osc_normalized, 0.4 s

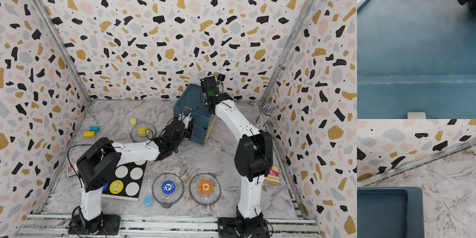R 532 -225 235, 74 -35 -58, -41 -91 2, 15. L 419 -80 192, 89 -39 -23, -40 -92 0, 36. Camera -139 -43 866, 64 1 -77, 2 -100 0

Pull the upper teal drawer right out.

[-0.001, 0.003, -0.001, -0.005, 0.000, 0.001, 1.00, 0.000, -0.002, 0.002, 0.000, 0.000, 0.000, 1.00]
